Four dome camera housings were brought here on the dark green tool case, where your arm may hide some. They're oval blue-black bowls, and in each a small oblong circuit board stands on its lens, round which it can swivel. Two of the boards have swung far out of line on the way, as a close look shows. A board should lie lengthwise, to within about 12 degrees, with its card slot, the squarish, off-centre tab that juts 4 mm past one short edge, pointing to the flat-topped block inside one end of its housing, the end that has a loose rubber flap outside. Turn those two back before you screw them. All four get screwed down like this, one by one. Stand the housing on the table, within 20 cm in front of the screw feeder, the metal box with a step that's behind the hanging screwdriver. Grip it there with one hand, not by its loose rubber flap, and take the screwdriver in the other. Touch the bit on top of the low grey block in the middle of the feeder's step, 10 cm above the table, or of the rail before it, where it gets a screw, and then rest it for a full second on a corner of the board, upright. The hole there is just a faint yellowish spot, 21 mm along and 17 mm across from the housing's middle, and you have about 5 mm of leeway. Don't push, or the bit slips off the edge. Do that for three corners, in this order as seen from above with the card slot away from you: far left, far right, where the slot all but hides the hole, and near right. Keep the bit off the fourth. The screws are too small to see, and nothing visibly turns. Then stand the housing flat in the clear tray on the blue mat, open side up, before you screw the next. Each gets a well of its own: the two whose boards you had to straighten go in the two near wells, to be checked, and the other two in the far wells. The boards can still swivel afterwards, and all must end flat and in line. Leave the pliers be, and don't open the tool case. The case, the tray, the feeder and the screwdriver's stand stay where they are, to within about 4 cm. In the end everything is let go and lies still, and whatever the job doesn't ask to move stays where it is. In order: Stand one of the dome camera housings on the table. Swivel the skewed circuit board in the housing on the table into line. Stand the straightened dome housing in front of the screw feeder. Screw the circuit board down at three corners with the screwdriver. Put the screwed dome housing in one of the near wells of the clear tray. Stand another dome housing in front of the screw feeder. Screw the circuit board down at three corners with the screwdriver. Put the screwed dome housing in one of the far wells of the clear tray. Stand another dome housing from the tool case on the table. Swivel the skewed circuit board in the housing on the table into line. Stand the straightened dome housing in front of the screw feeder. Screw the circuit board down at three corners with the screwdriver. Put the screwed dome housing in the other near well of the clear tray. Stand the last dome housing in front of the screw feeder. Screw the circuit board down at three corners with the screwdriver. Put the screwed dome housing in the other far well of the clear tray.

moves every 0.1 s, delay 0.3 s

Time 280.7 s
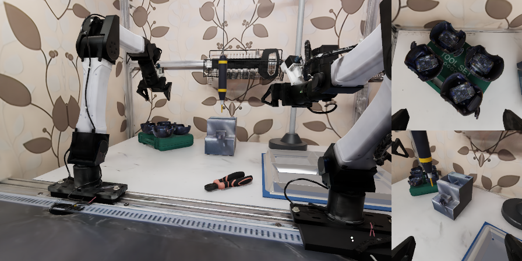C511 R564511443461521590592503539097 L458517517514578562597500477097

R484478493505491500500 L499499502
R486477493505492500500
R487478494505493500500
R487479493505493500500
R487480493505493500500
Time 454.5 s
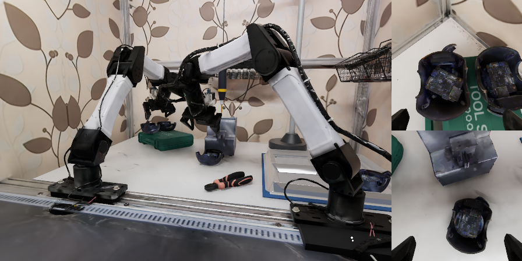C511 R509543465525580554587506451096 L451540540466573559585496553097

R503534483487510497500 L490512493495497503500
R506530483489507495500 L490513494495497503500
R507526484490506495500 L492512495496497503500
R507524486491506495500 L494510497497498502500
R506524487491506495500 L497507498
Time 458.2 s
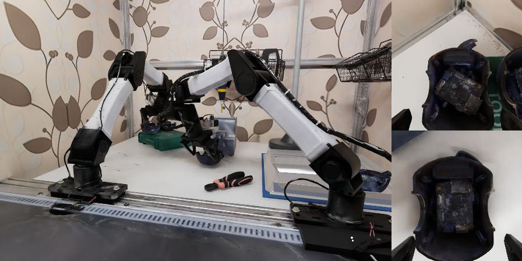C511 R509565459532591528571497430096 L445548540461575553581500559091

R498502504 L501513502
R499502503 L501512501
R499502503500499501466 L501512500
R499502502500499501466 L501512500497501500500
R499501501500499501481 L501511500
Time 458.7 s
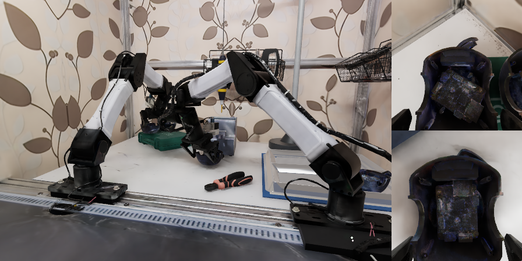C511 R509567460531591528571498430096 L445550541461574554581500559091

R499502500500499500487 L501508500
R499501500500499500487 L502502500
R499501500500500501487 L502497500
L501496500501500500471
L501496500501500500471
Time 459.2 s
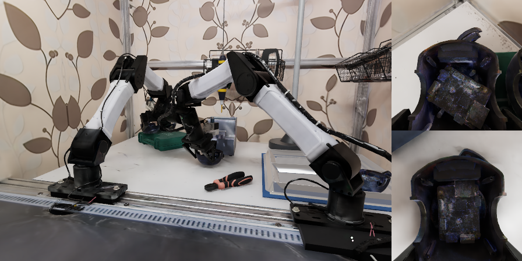C511 R509567461530591529572498430076 L445554540460576552581502559091

L501496500501500500485
L501496500501500500487
L501496500501500500487
L501496500501500500487
L501496500
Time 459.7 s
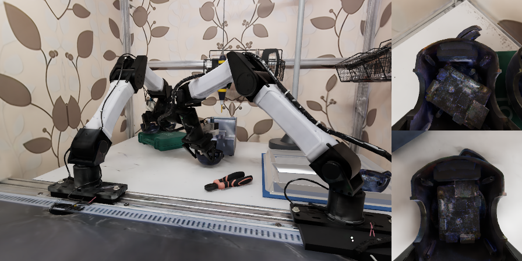C511 R509567461530591529572498430076 L445554540461576552581502558076

L501497500
R500495499 L500497500
R500488499 L500497500
R499478499 L500491500
R499469499 L500486500
R499463500 L500479500
R499463500 L500472501
R501471498 L500470502
R502479497 L500473502
R502485497 L499479499
R501486498 L499482499
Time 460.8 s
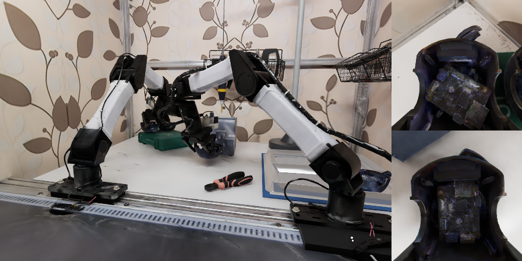C511 R508561461530591530572499430076 L445551540461576552581502558076

R500486499 L500484500
R500486499 L501485501
R499487500 L501486501
R499489500 L500487501
R499491500 L500487502
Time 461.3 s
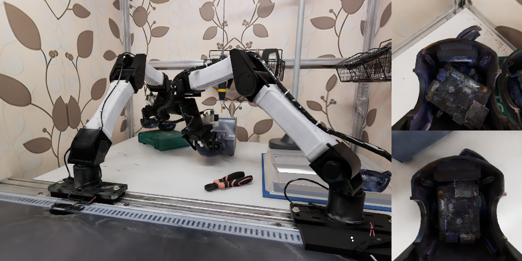C511 R509559461531591528572498430076 L445548540460576551581503558076

R500493500 L500487502
R500495500 L501488502
R500495500 L500491501
R500495500 L500494500
R500495500 L500496500
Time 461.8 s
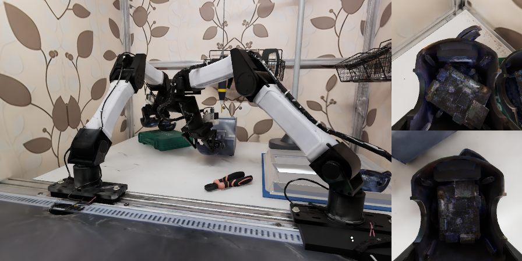C511 R509558461531591528572498430076 L445547540460576551581503558076

R500497500
hold
R500502500 L500502500
R500503500 L500502500
R500503500 L500502500
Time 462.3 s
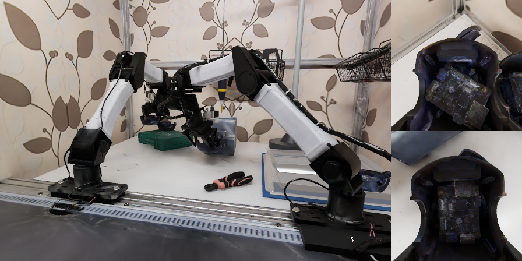C511 R509556461529591529572499430076 L445544541461575553581501558076

R500503500
R500503499 L500502500
R500503499
R500503500
R500503500
R500503500
R500503500
R500503500
R500503500
R500503500
R515500498499502499490 L503502491499503500490
R530498496499504499490 L507502482499507500490
R528495497500503500490 L506501483500506500490
R529482503504504503490 L510494484502508499490
R527475506506504505490 L515490487505510498490
R535477502505504504490 L517494479503511498490
R527481503504503503490 L515495485503510499490
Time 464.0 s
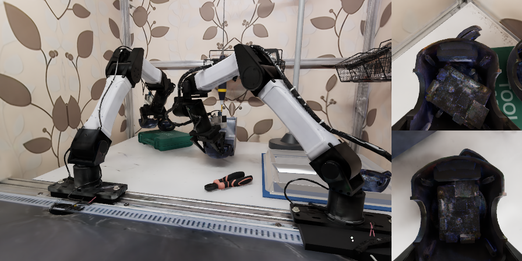C511 R518560458535591523568492427076 L444547535461577551583505556076

R529485503504503503490 L516495486504510499490
R530487503504502503490 L516496483503511499490
R537488499503503502490 L516498476502512499490
R528486502504502502490 L515496483502510498490
R529486504504502502490 L516495481503511498490
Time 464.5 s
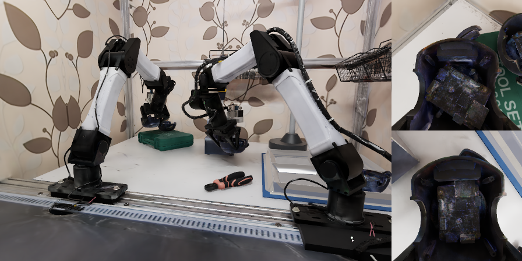C511 R531555457535591522562495422076 L448545526467576556588504547076

R531489503504502502490 L518497477503513498490
R538491500503502501490 L519500468502515499490
R531491501503502501490 L518499477502513498490
R531490503504502502490 L518497479503513498490
R531491503504501502490 L518498477503513498490
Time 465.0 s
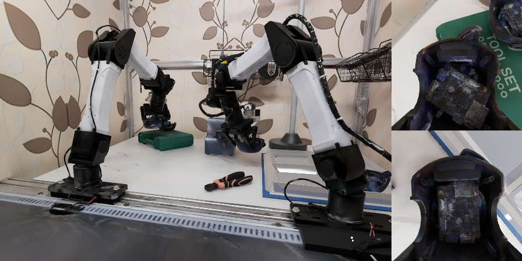C511 R546554455536591520557495418076 L452544515475577559594504535076

R537493500504502501490 L519501468502515499490
R530492502504501501490 L518500475501513498490
R531492503504501501490 L518499476502513498490
R532492504504501501490 L518500474502513498490
R538493502503502501490 L520503466501515499490
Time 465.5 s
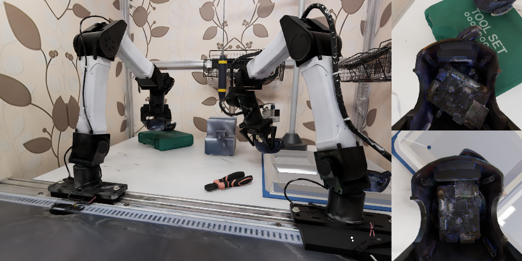C511 R562553453537591517551495414076 L457544502485577562598503520076

R531492503503502501490 L518502474501513499490
R531492503504501501490 L517503476501513498490
R532493502504501501490 L517506474501513498490
R537494501503501501490 L518510466500514499490
R531493503503501501490 L517507474501512499490
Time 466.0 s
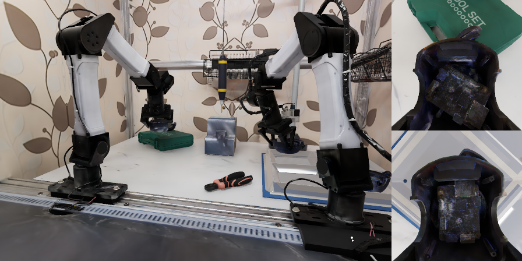C511 R577553452539591514544495410076 L462543490495576565600502505076

R531493503504501500490 L516513476501512498490
R532494503504501500490 L515520476501512498490
R538494502504501500490 L517527470500513499490
R532493504504501500490 L516521478501511499490
R532495504504500500490 L515518484502509497490
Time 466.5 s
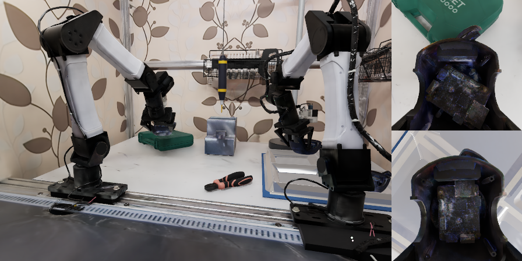C511 R591553449539591511538495408076 L466546479504576565600502491076

R533497504504500500490 L514518487503508497490
R538498503504501500490 L514524484502509497490
R532497504504501500490 L513519487502508497490
R531501505504500500490 L511518494502505497490
R530505506504500500490 L510517499502504497490
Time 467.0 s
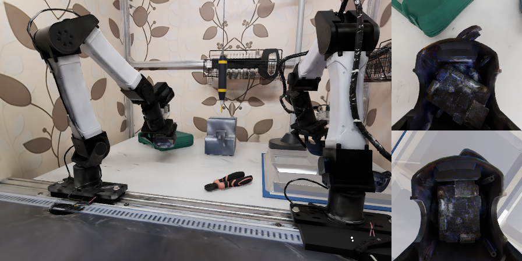C511 R605554447539592508532495405076 L469555469511577563598503480076

R530508506504500500490 L509519500502503497490
R524508506 L507518499501503498490
R515515508 L506516499
R508519509501497500490 L507513500501502498490
R506521509501497500490 L506514499
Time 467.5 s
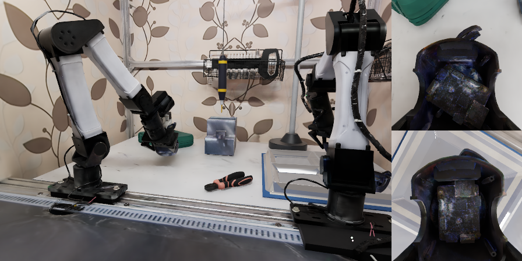C511 R619555446540591508525497403076 L471562466514576563597502475076

R505519509502498500490 L505514498
R505515509503498499490 L504513498
R505512509503498499490 L503511499
R504512509503498499490 L503512498
R503512509502498499490 L502512497
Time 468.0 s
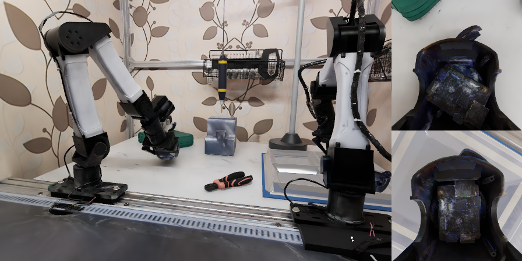C511 R622560445539592507526496403076 L471565466515575564597501475076

R503510508 L502511497
R503509507 L502511497
R503508507 L502510497
R502507506 L502510497
R502506506 L502510497
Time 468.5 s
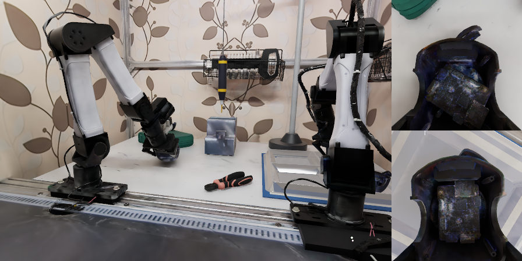C511 R622564446540591508526497403076 L472566466516575564597501475076

R502505506502498500522 L502510497498502500522
R502505506501498500522 L502509497498502500522
R502505506501498500516 L501509496498502500516
R502504504 L500509495
R501503503 L500508496
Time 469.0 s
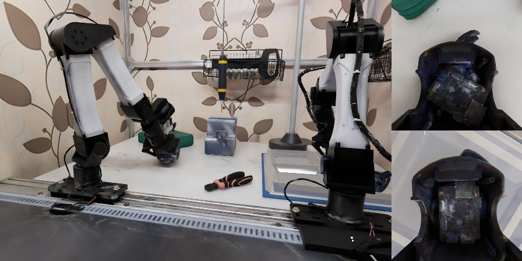C511 R622564446540591509526498403088 L472566467516574565597501475089

R500501502 L500505497
L500502499
hold
hold
hold
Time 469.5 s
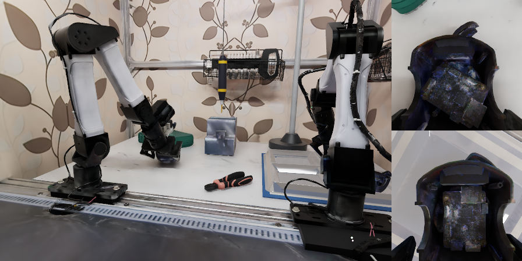C511 R623565447540591510527498404096 L472569466517576563596500474097

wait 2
R498494497 L499491498
R496489495 L498483496
R490476493 L498470493
R485463491 L498461492
R480453493503496497500 L499463494498504501500
R477447497505492494500 L497471495496507503500
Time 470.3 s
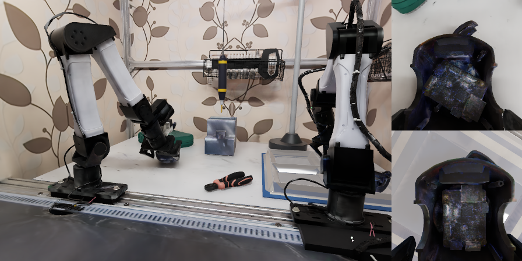C511 R622566447539592509528498404096 L472567465518576563596500473097

R476453498506487491500 L496486495492514505500
R477462495505483489500 L497496496490520506500
R477470491504480487500 L499499498490524506500
R479472494505479486500 L504498499491528506500
R480469499508478486500 L507498499491530506500
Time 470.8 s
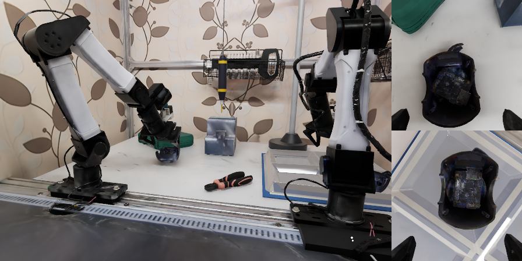C511 R614552446541590517537501407096 L472555464523577560594500465097

R481467502510478486500 L508498498491531506500
R480467503511477486500 L507498498492531506500
R480467503512477486500 L506499497492531506500
R479467504513477487500 L505499496492531506500
R479467504514477488500 L504499496492531506500
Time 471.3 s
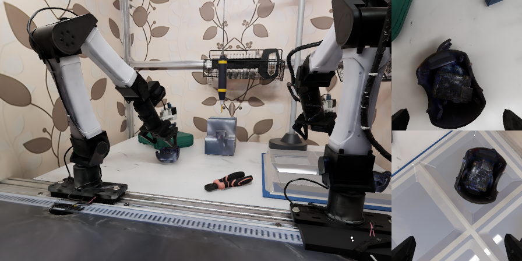C511 R604545442544584533562499421096 L472555466532584543579502439097

R478466505515477489500 L503498496493531507500
R476467505515477490500 L502498496493530507500
R474467505515476492500 L501499495493530508500
R472468505516475493500 L500499494493529508500
R471468505516475495469 L500499494493529508460
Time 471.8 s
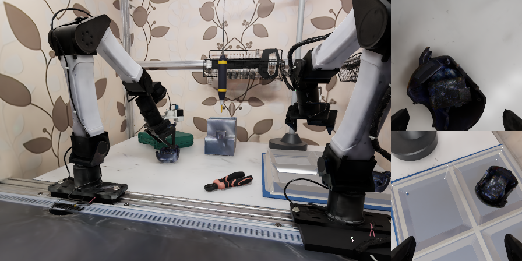C511 R595536441540573556582498443096 L473556468536590525553502415097

R469467505517474495469 L499499493494529509460
R468466506517474497484 L498499494494529509471
R467467505518474497500 L497499493495529509492
R466466504518473498500 L497500493495529510500
R464466503518473499500 L496500493496528511500
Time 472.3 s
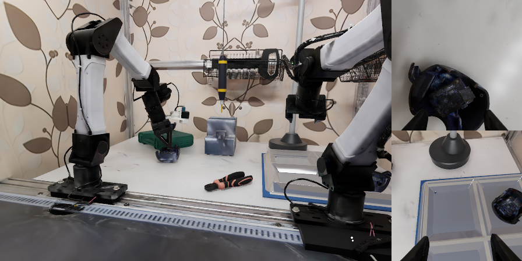C511 R587528441526561575595498468066 L474556470531594509520503402055

R464464503519472500500 L496500494497528512500
R464464502519472501500 L496500494497529512500
R464464501519472502500 L495500494498529512500
R465463500519473503500 L494500495499528512500
R465462499520473504500 L494499494499528512500
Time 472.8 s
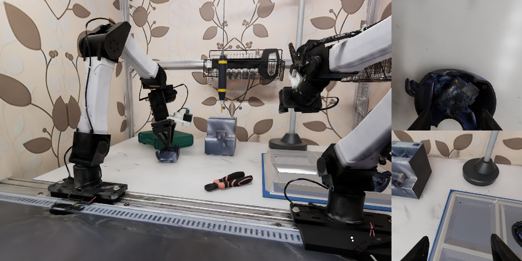C511 R577521441505549587600500494066 L474556471524597500490503401050

R466463497519474504500 L494499495499527511500
R473468497516479503500 L494499495499520509500
R475470496515481503500 L494500494499518508500
R478471496514483504500 L494499494499516508500
R480473496514484504500 L495499495498515507500
